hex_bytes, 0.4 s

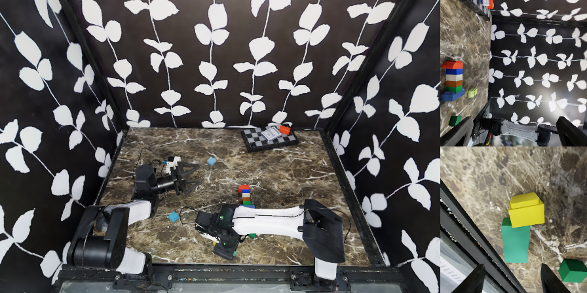R 43 836 215, 6 100 -5, 42 2 91, 60. L -78 689 429, 94 3 34, 0 -100 7, 92. Camera 898, 1 77 64, 100 -1 0

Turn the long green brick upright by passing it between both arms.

7F580280E8057E58065768057FF80380D80B80B049
